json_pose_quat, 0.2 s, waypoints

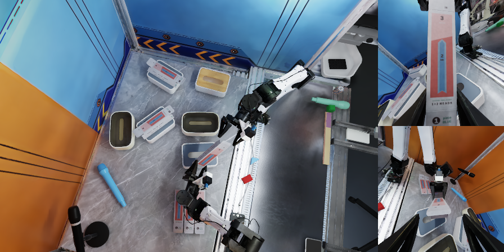R 142 -80 303, 39 85 -36, 84 -16 52, 79. L 231 30 171, -12 -99 -9, -86 15 -49, 48. Camera 250 190 1299, 6 -28 -96, -98 -20 0
{"right": {"position": [0.142, -0.080, 0.303], "rotation": [0.152, -0.532, -0.631, -0.544], "gripper": 0.079}, "left": {"position": [0.231, 0.030, 0.171], "rotation": [0.377, 0.331, -0.659, 0.561], "gripper": 0.048}}

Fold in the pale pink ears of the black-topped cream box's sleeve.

{"right": {"position": [0.145, -0.065, 0.297], "rotation": [0.170, -0.531, -0.629, -0.542], "gripper": 0.080}, "left": {"position": [0.231, 0.031, 0.171], "rotation": [0.376, 0.334, -0.658, 0.560], "gripper": 0.036}}
